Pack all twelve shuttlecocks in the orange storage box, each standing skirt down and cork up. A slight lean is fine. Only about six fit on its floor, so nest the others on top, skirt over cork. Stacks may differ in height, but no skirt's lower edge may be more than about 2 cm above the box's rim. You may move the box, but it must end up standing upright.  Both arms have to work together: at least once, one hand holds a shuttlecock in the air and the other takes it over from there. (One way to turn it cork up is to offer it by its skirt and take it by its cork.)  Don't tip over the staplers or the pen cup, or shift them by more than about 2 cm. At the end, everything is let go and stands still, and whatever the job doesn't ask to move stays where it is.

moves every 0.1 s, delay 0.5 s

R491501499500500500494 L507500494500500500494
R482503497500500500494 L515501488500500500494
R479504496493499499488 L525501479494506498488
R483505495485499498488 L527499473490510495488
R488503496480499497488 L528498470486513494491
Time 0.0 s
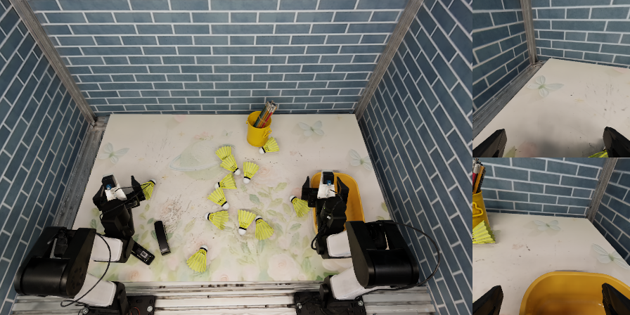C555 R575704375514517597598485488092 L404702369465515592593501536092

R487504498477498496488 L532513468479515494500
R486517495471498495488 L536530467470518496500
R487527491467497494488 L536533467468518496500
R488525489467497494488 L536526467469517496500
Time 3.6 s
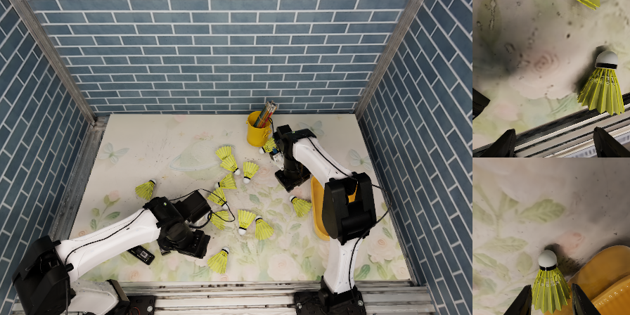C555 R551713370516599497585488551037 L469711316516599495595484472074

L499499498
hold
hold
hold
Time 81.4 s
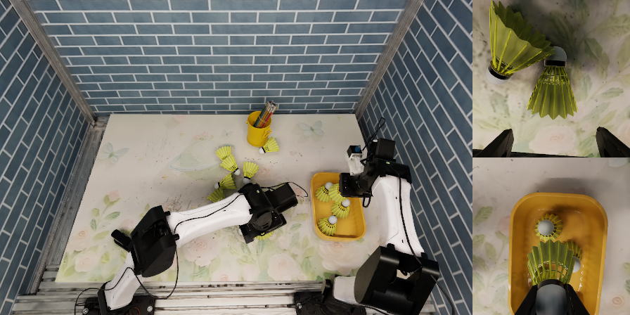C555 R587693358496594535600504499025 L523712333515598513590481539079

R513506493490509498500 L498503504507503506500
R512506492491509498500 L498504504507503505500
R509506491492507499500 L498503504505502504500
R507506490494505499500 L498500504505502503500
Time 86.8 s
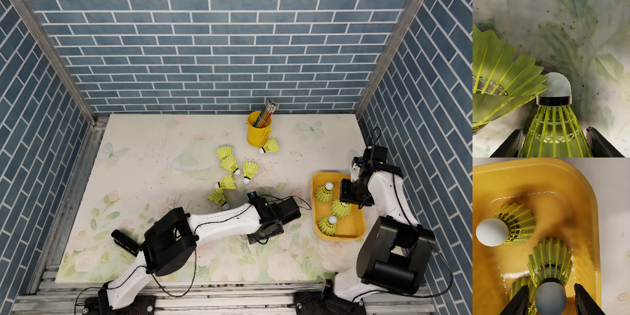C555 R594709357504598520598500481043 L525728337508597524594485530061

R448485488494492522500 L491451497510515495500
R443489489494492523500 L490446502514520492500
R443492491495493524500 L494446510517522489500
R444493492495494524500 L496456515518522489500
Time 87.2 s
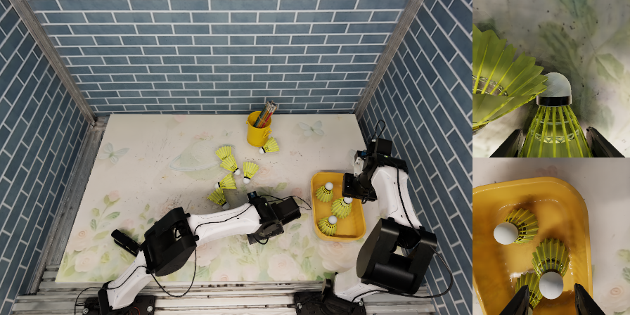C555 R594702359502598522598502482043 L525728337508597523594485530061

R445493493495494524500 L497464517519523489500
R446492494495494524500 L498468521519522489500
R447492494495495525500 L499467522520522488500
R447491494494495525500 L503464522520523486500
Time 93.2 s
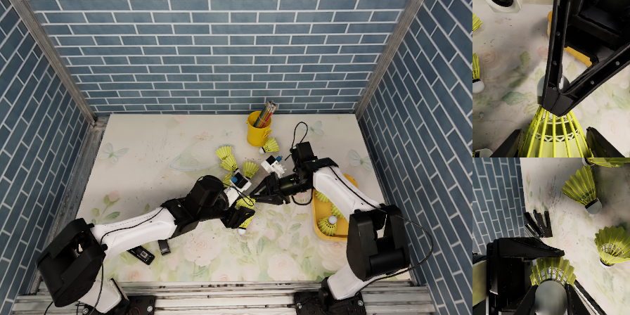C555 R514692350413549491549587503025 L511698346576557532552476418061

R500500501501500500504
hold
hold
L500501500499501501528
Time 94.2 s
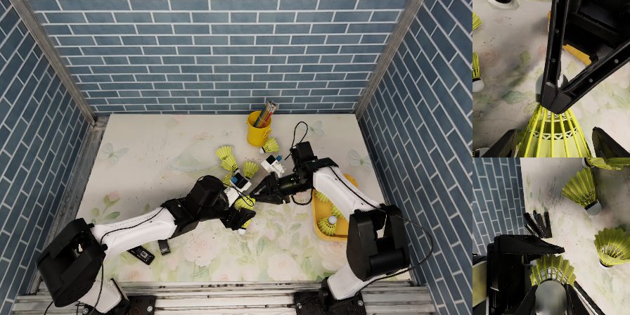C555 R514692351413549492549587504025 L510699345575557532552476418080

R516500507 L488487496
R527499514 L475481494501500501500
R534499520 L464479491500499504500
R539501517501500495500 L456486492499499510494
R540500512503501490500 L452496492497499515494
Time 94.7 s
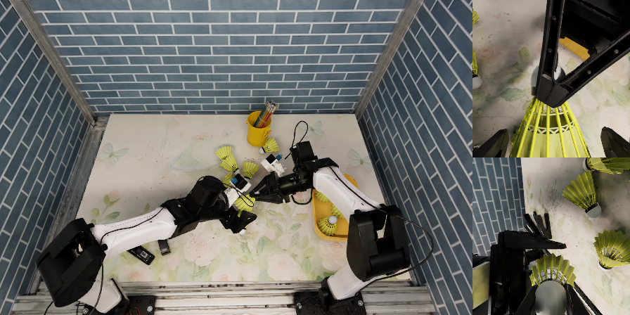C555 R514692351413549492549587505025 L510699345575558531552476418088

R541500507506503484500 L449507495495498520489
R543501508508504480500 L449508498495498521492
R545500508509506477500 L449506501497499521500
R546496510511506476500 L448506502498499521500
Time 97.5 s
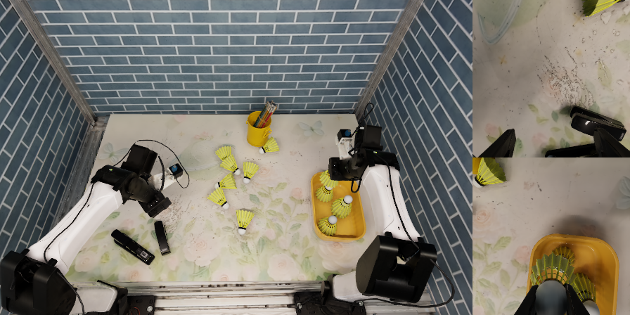C555 R580689372493588547600505505025 L442696352511595530562517423075

R506498505502502498500 L494500498498499503500
R506498505502502498500 L494501498498498503500
R505499504 L495500498498499503500
R503499503 L497501498
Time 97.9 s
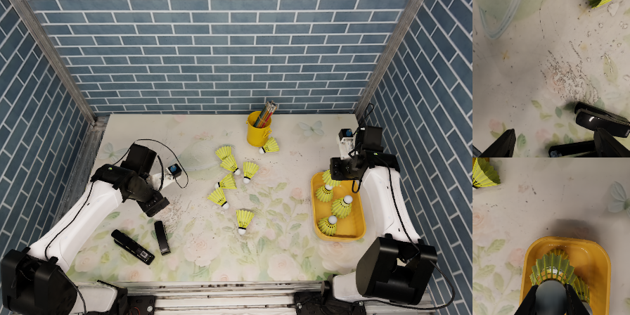C555 R581688373496587549600502504025 L440696352508595530562518423075

R502500502 L498501499
hold
hold
hold
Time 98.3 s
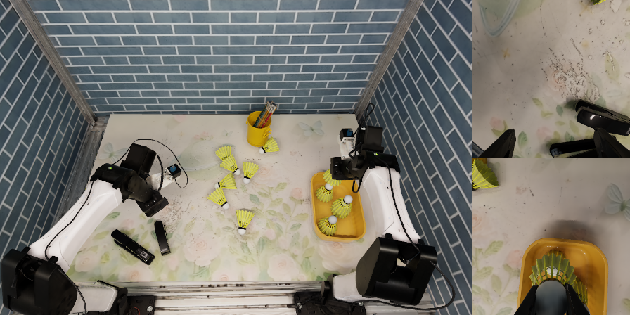C555 R582688374498587550600500503025 L439696352507595529561519423075

hold
R499514498502500502500 L509501500
R499526496505500504500 L518503499
R499535496504500504500 L531505498498495498500
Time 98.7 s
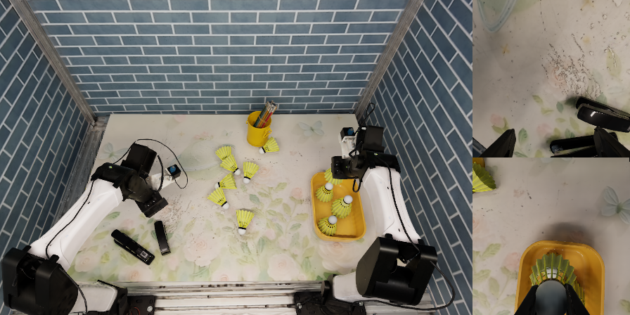C555 R583688374499586551600499503025 L438697352505596528561519423075

R498531502505499503500 L541507497496492497500
R497525510507498502500 L545507497495487496500
R497527511507498501500 L544508496493485495500
R497524509505498501500 L542508494493483495500
R497520509504498501500 L541509493492483496500
R497511509503498502500 L542509492492483496500
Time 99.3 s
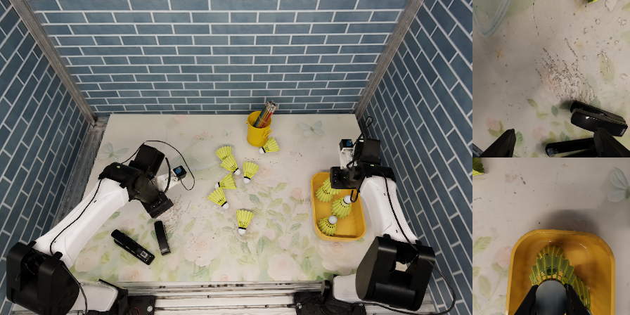C555 R584699371499587549600501501025 L444698351505596526561518423075

R497505507503498502500 L542509492491483496500
R496502505502498502500 L541509491491483496500
R496503503 L541509490491483496500
R496504501 L541510488490484495500
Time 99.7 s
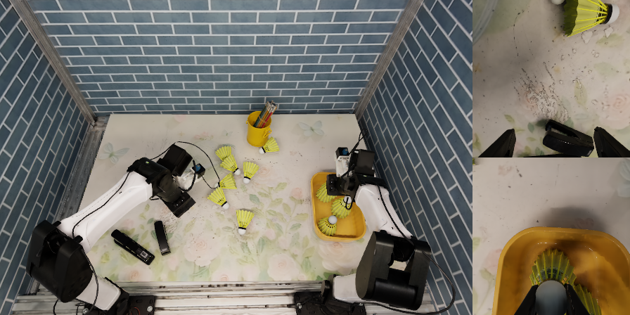C555 R584708371499585552600501501025 L459700351506598521570511429075

R495504501 L542510488490484495500
R496504500499499502519 L541510488490484496500
R497504500499499502519 L542510488490485496500
R498490499499499501512 L541511488489485496500
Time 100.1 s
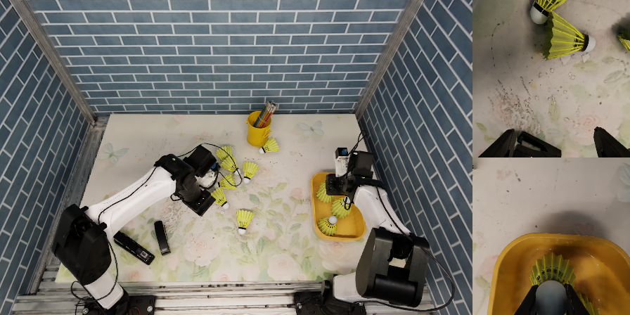C555 R584709373499584555600500501025 L472703351506599515579504439075

R498477499 L539511487489485497500
R500477499 L526508488491489498500
R498468499 L520508487492491499500
R496467495 L516507488493492499500
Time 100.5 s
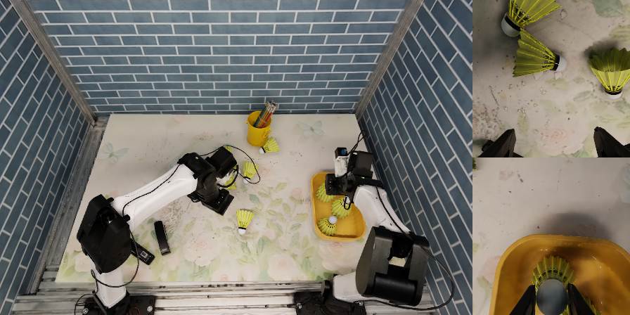C555 R584709373497584555600502502036 L486705350509599509587497451075

R494465494 L518508490493493499500
R495466495 L517509490494494499500
R495472494 L514509490494495500500
R495480494 L509507490495497500500
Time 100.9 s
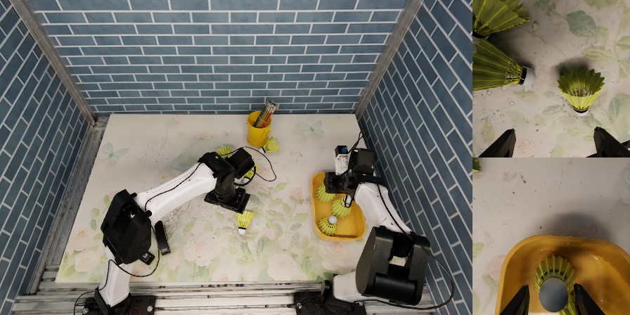C555 R583707373496584554600503503042 L498708350512599504592490462075

R495482494 L507507491496497500500
R495481495 L506509491496497500500
R495478496 L507511491496497500500
R495476496502501498500 L508513492495498500500
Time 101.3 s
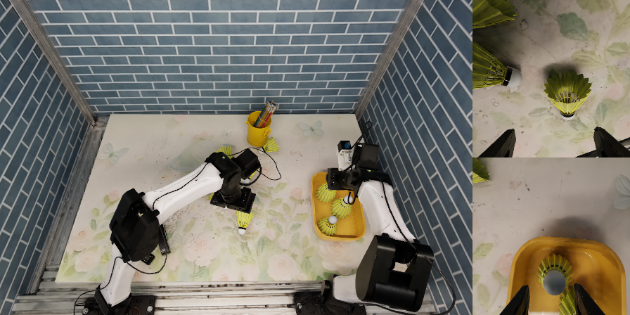C555 R583700373496584554600503503042 L502709349514599501594487469075

R496476496502501498500 L509514492496498500500
R497479496502502498500 L509512493496498500500
R499482497502502498500 L508508494
R500485498501502498500 L507505495
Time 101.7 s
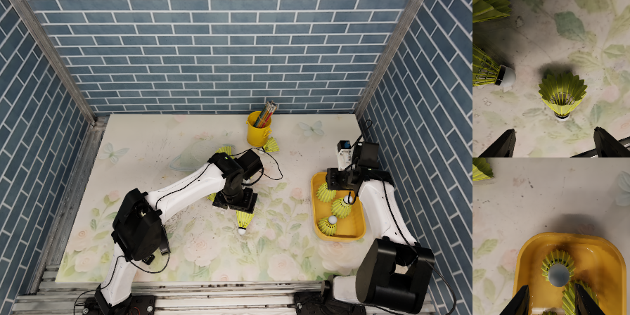C555 R582698371495585553600504503042 L504710348515599500595486473075

R501486499501502498500 L506504495
R501486499502501497500 L505504494
R501486499502501497500 L504504495
R501488499502501498500 L502503497
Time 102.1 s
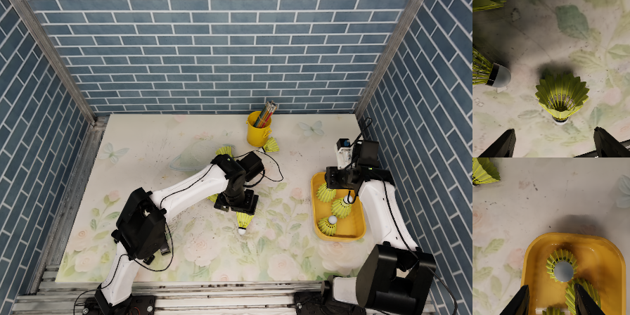C555 R580695371495584553600504503042 L505713348514599497596486476075

R501491500 L501503499
R501497500 L500502500
hold
hold
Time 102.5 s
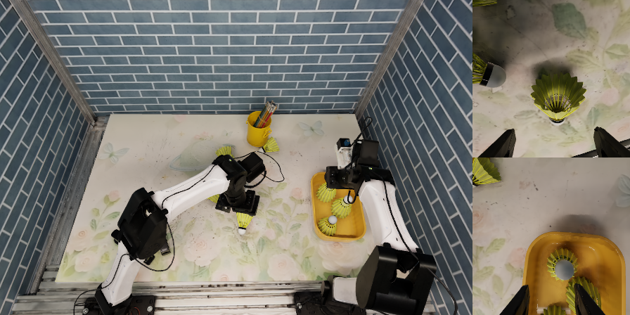C555 R580694370495585553600504503042 L506713347514599496596485477075

hold
hold
L502514496
L504529493
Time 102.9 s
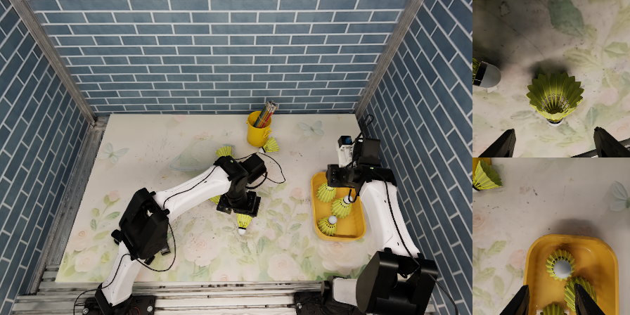C555 R580691370497584555600502502042 L506714346515599495596485477075

L503529492
L504529495
L506527500
L505525501
L502523499
L501515499
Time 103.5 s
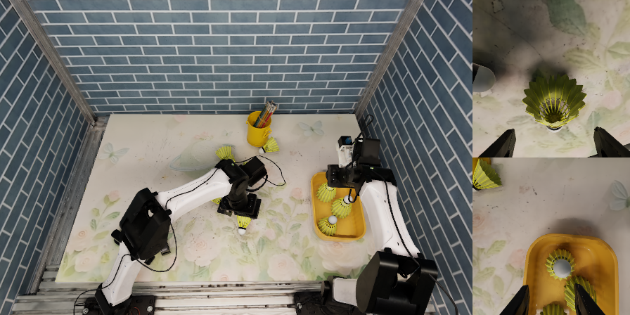C555 R580691370497584555600502502042 L507718345514599495596485476075

L500508499
L499504499
L498504498
L497504498500500501494
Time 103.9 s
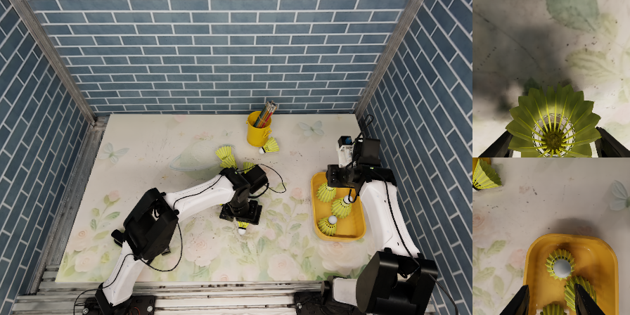C555 R580691370497584555600502502042 L508726344515599495596485476075

L496504498500500501494
L497503499500500501488
L499500500500500500488
L501498501501500499488
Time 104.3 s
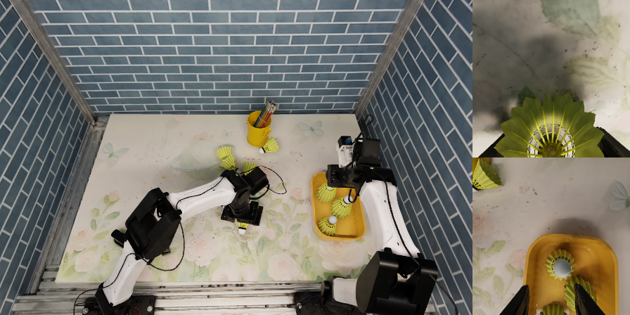C555 R580691370497584555600502502042 L509727345516599496596484476075

L501498501501500499488
L500498500500500500488
L500498500500500500488
L500498500500500500488
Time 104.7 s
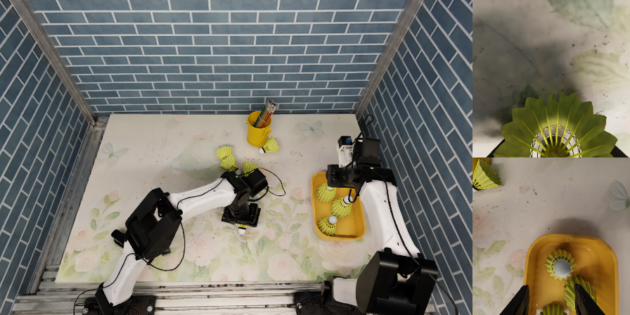C555 R580691370497584555600502502042 L509729344515599495596485477062

L500497500500500500494
L500498500500500500494
L500498500500500500494
L500498500500500500504
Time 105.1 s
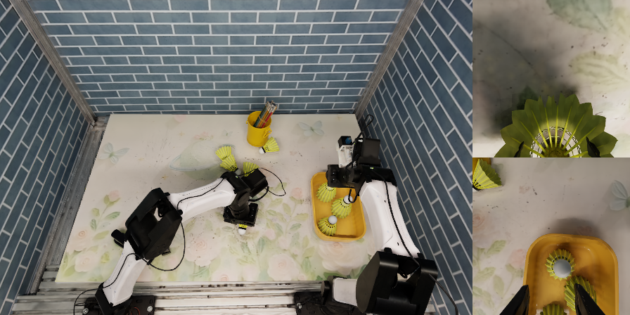C555 R580691370497584555600502502042 L509729344515599495596484476048

R493499495 L500498500
R486497491 L500498500
R475494484505496501500 L501485501500499499500
R470489479511493502500 L501472501499498498500
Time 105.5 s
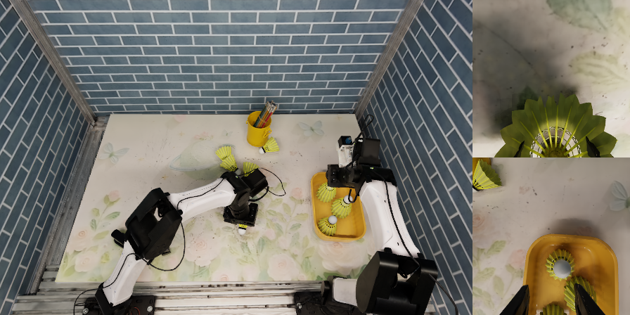C555 R580691370497584555600502502042 L509729344515599495596484476048

R467486477515490503500 L505459504495492494500
R466483482518488504500 L507450506492487491500
R465483486519486505500 L509448507488483489500
R464484487519485506500 L507450510486480488500
R465484488520484506500 L508455510485480488500
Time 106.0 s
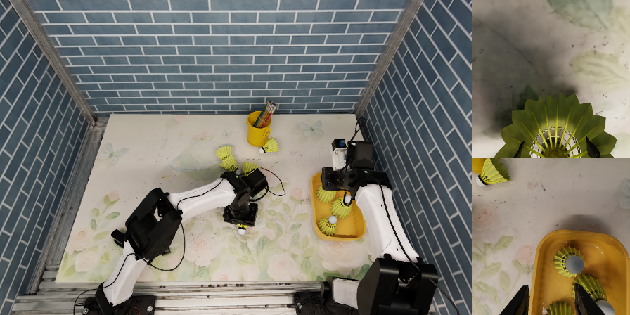C555 R574692367495583555600502506042 L509728344515599495596485477048

R465483488521483506500 L509463508483480489500
R466483489521483505500 L510469506482480489500
R466481489521482505500 L511477507480480489500
R467481490521482505500 L510485507479480490500
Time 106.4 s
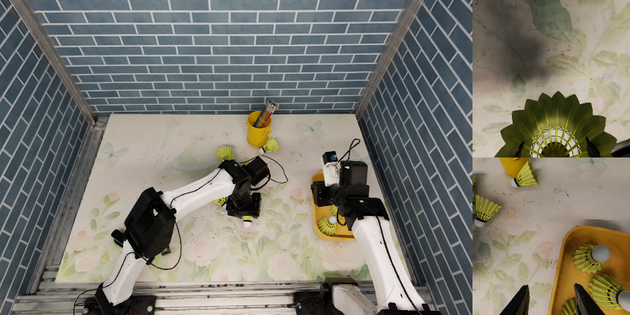C555 R565690359486574566598503518042 L513716347524597492596476488048

R469481490521482505500 L511487508479480490500
R469482490521482505500 L512486508480480489500
R470481490522482505500 L513484508481480488500
R471481492522482504500 L513485510483481487500
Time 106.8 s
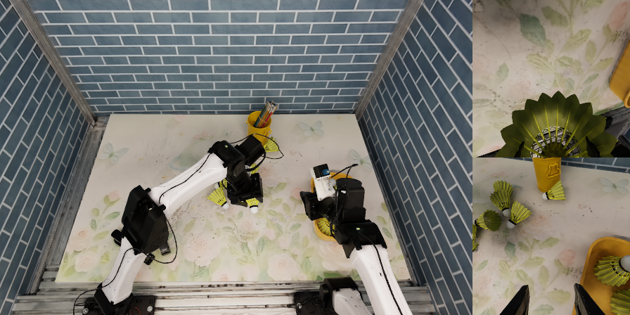C555 R555688353472560575594503533042 L516701351539591488592462511048

R474481494521484504500 L513485511485482487500
R479480496518487503500 L510487509488485488500
R481482499516488503500 L508484508490487488500
R484483501516489503500 L508479507493488488500
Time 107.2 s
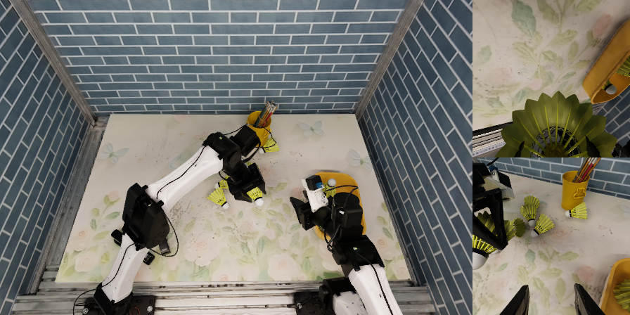C555 R546687349457545578588501548042 L519695353551584481583458536048

R485485501515489503500 L507475508495489488500
R486487501513490502500 L506476508496490488500
R487485502514490502500 L505478508495490489500
R488486504514490502500 L505481508495490489500
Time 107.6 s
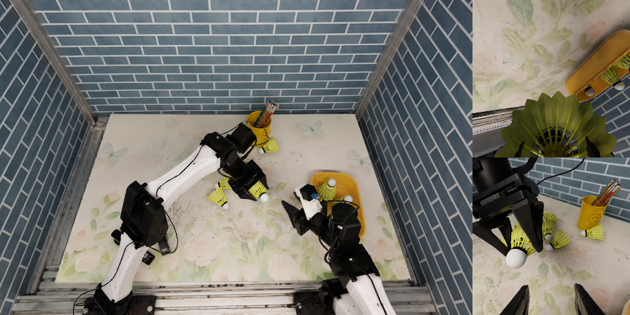C555 R539685347445530578581495559042 L522695355560577479572459556048

R489488504513490502500 L504482508495491489500
R492487502511493502500 L503483506497494491500
R495485500510495502500 L503483506500496492500
R498486499508497501500 L502483505501498493500
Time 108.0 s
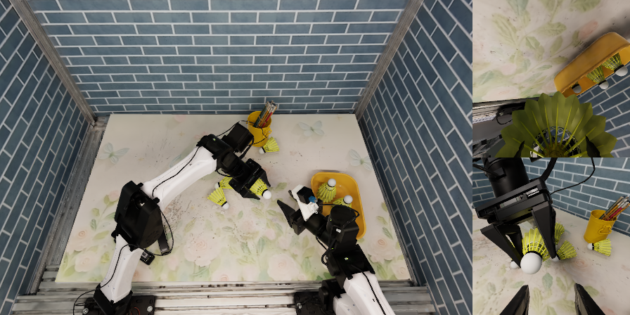C555 R536684347438521575576492565042 L523693356567572481563459566048

R499487499506498501500 L501485504502499494500
R500491499504499500500 L500486503502500495500
R501492499504499500500 L499486503502500495500
R501493500503499500500 L499488502501500496500
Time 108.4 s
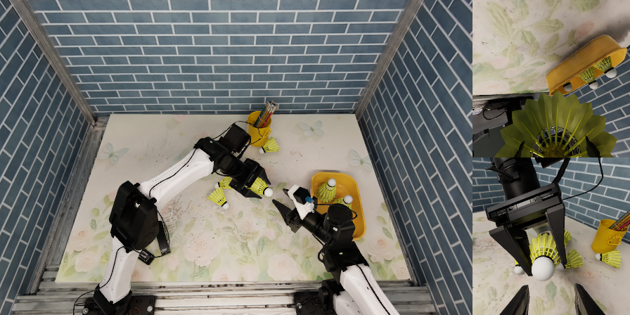C555 R532684348432516571571489570042 L524692357571568482556461573048

R500496500 L499492502501500497500
R499498500 L500498501
hold
L500503499
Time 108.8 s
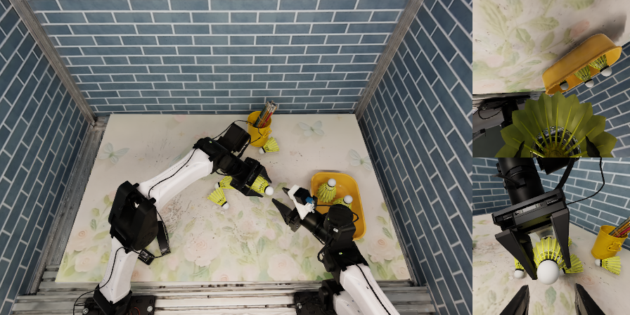C555 R532683348431513571570487571042 L525691357573566484554459574048

L500502500
hold
hold
hold
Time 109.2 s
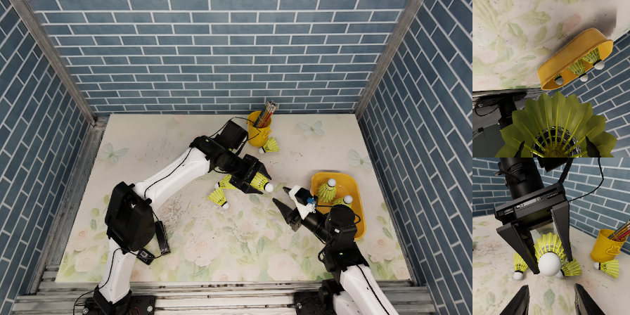C555 R532681348430512571569486571042 L524688358575564485552456573048

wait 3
R496498504
R491499508
R487498513
R485500516
R488497517502503501500
R490494517504504501500
R495490514505504502500
R497490512504504502500
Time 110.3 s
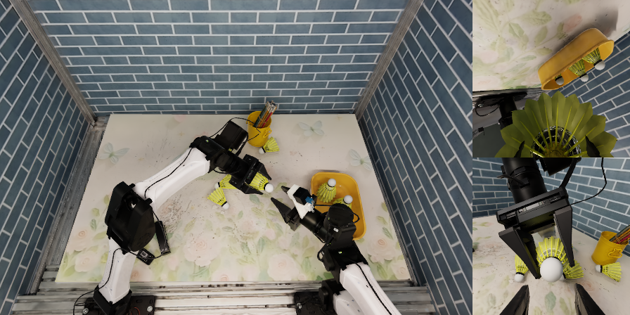C555 R530681349429512569568486572042 L524688358575564484552457573048

R500491508503503502500
R500493505502503502500
R500495503
R500497502
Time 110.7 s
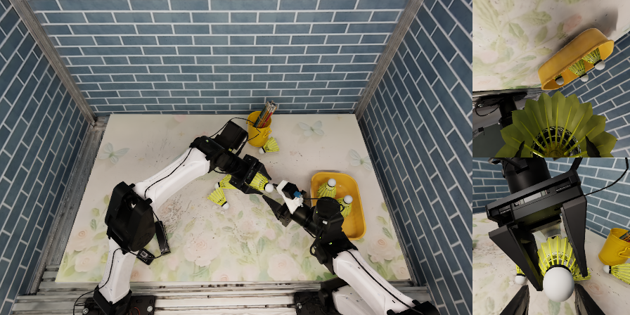C555 R525685353428515568567486573042 L524688358575564484552457573048

R501498502500502501494
R501499502499502501494
R501499502499501501488
R500499501500501501488
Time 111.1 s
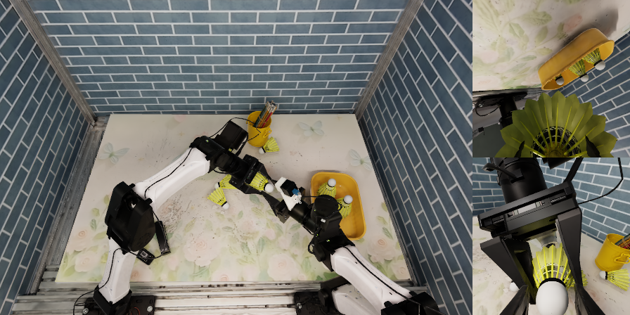C555 R524683355429512570568484572042 L524688358575564484552457573048

R500499500500500500488
R500500500500500500488
R501501501500500500488
R501501501500500500488
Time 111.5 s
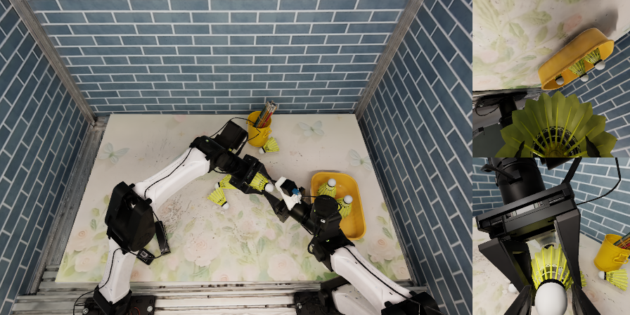C555 R524682355430512570569485571035 L524688358575564484552457573048

R501501500500500500494
R500500500500500500494
R500500499500500500494
R500500500500500500504
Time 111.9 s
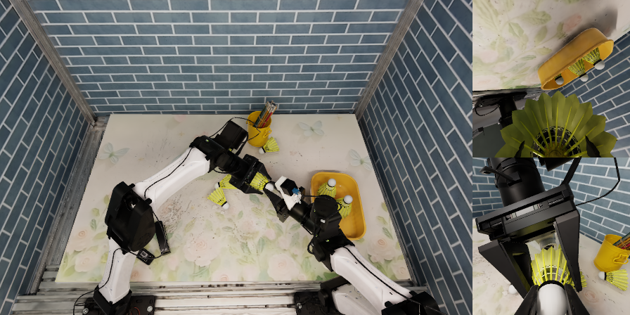C555 R524682355430512570569485571025 L524688358575564485552457573048

hold
hold
L500501499500500500540
L500501499500500500540
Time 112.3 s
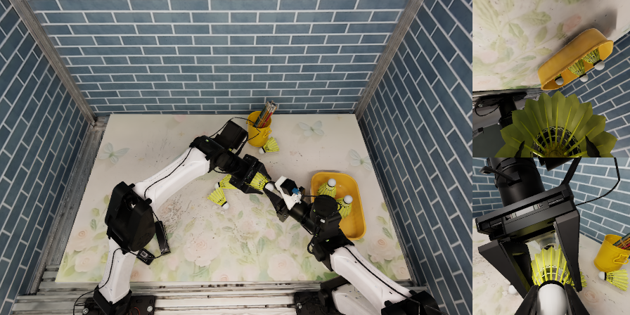C555 R524682355430511570569485571025 L524688358575564485552457574048

L500501500500500500524
L500501500
hold
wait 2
R507499493 L494496501
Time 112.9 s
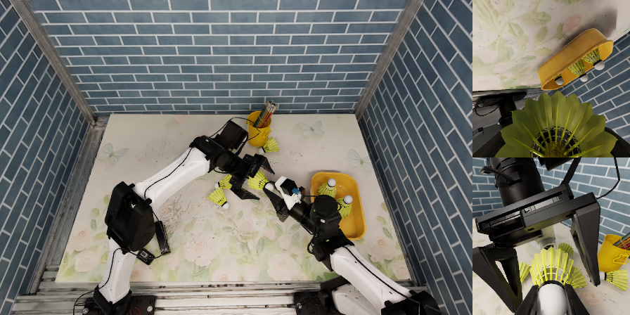C555 R524682355430511570569485571025 L524688358575564485552457574087

R515497487 L488492502
R526499482492505498500 L479486504
R534510479483508495500 L470480505
R538520483474511493500 L460485505503500506494
R542524488471514492500 L454488503506500511494
R539531487467513492500 L457495500510501514488
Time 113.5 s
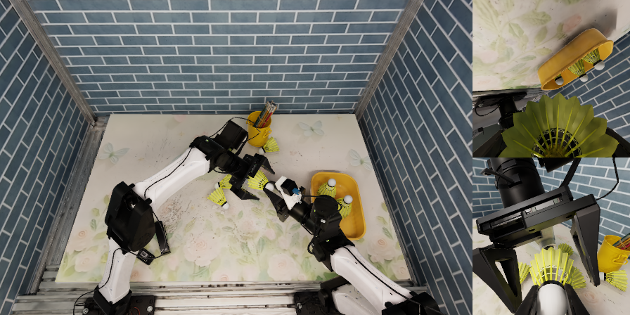C555 R525681355431510571570484570025 L524688358575564485552457574088

R537538484465512492500 L461501498512501516488
R535536483466511493500 L464510499512501517488
R533532482468511494500 L465519499511500519491
R531530482468510494500 L466522501511499520495
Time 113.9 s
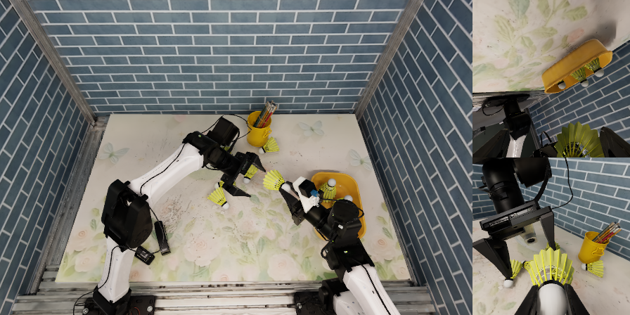C555 R537673351439513578577486563025 L516689361573567485553460575084

R531527481469511494500 L468521502512499520500
R531524481470512494500 L470516502513499519500
R530522481471512494500 L472513504514500519500
R529521480471512494500 L476511504514500518500
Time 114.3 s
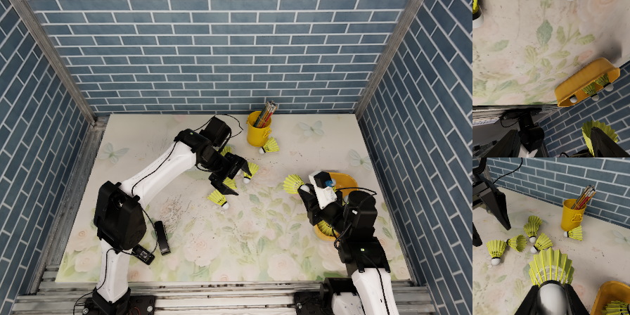C555 R550677350455537581586496550025 L506693361562578490559463572067

R528520480472513494500 L479510504514500518500
R527518480472513494500 L480509504514500518500
R524518480473513495500 L481507505514500517500
R518513481479510496500 L485501505512500514500
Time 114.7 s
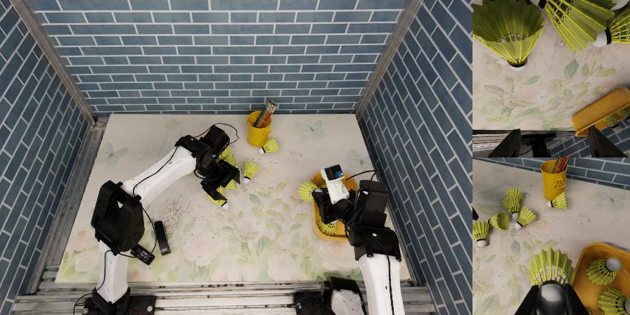C555 R561680349469559574593502537025 L497703361544589496565471571064

R515512481481509497500 L487499505511500512500
R513511482482509498500 L488498505510500511500
R512510484483509498500 L489499504509499511500
R510509485484508498500 L489500502507499510500
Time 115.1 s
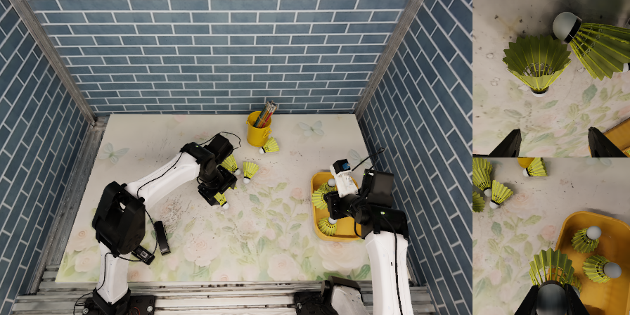C555 R570684347483578560597504523025 L492711361528596503570478568064

R507508485487506499500 L491499502506499508500
R506507486488505499500 L491501501505499508500
R506507486487506499500 L492503501505499509500
R507507487486507499500 L493505500505499510500
